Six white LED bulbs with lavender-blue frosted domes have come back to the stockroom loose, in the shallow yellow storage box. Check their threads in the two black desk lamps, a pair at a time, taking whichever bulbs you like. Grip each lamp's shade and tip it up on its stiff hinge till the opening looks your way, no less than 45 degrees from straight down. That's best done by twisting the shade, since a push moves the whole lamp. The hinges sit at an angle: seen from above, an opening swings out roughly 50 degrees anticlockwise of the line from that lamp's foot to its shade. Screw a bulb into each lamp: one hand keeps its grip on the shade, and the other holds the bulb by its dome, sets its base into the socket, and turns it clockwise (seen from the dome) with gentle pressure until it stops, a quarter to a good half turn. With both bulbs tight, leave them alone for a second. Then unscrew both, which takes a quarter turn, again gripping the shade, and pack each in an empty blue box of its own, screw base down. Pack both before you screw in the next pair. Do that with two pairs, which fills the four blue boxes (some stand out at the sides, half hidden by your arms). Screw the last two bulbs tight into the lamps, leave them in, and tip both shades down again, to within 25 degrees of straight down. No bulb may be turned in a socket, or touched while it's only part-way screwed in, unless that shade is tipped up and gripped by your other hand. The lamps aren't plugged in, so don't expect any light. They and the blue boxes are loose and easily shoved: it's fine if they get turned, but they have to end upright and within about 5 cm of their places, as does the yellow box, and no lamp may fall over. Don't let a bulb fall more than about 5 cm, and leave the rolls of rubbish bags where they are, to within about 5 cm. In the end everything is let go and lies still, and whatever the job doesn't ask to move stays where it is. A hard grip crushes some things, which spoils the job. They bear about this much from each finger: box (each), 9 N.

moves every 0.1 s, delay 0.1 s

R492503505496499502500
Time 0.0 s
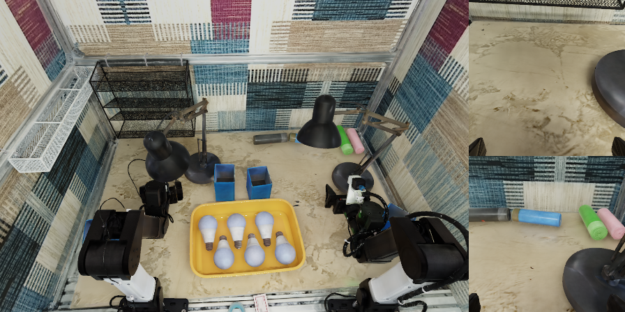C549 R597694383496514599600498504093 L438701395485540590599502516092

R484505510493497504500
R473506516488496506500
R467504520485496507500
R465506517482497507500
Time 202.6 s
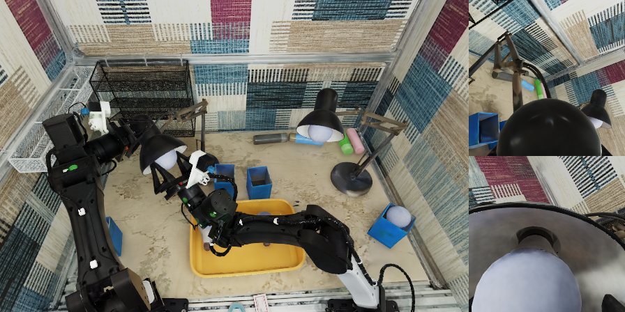C549 R457634364440457568551544573086 L447618379564516575547415478058

R513491488
R514489487
R514488486
R514487485502500502500
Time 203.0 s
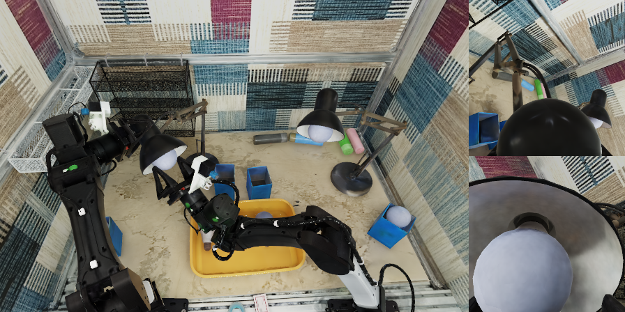C549 R459637363440458568552544573086 L447618379564516575547415478058

R513486486502500502500
R511485488502500503500
R509484490502501503500
R507486490502501502500
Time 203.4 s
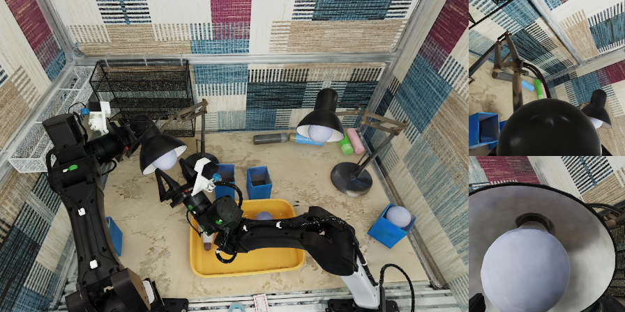C549 R460637362440457568552545573086 L447618379564516575547415478058

R507487491
R507486491
R506487493
R505490495
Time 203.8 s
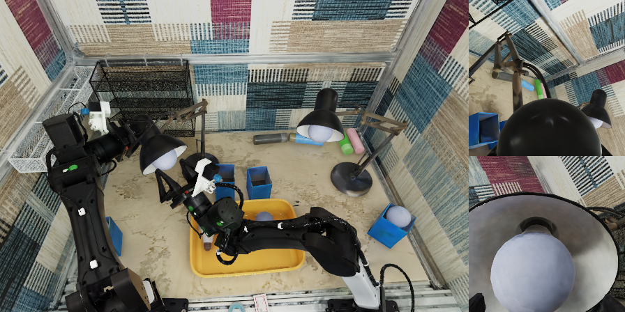C549 R461634360441456568551545573086 L447618379564516575547415478058

R502497498
R500503500
R498505501
R498504501
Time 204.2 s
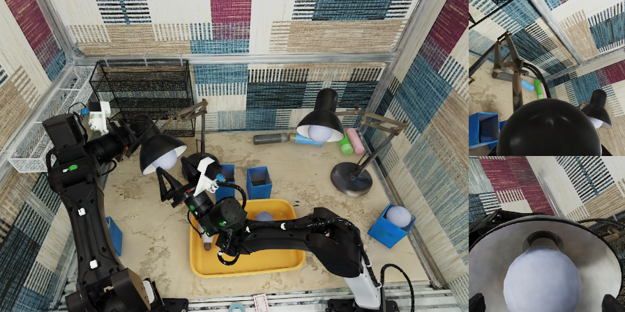C549 R462632359442455568551544574086 L447618379564516575547415478058

R498503501
R498503501
R498503501
R498503501
R498503501
R498503501
R498503501
R498503501
R499503500
R499502500
R499502500
R499502500
R499502500
R499502500
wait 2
R495498504501499501500
R492496507501499502500
R490494509
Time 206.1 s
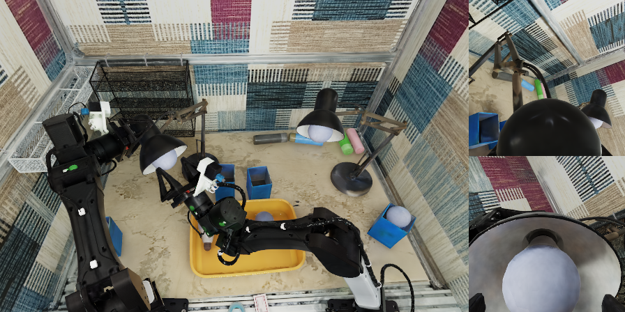C549 R462632360442455568551544573086 L447618379564516575547415478058

R490494510502499502500
R491494508
R492494508502499502500
R493495508
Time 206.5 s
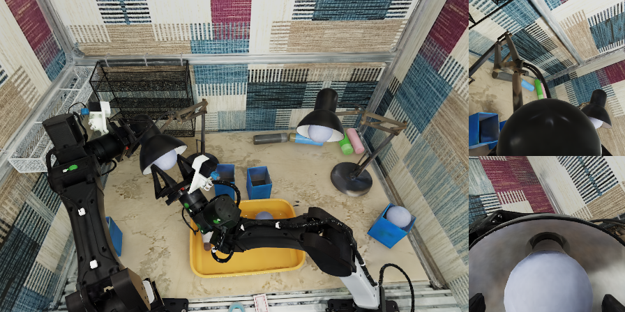C549 R459631361443453567550544574086 L447618379564516575547415478058

R493495508502499502500
R493495508
R494496507
R495498505
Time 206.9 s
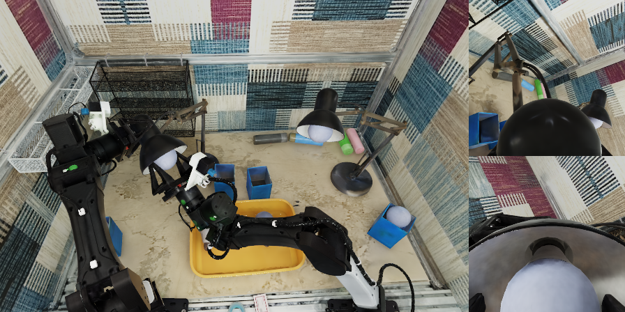C549 R457629363444452567550545574086 L447618379564516575547415478058

R497498503
R497499503
R498499503
R498499503
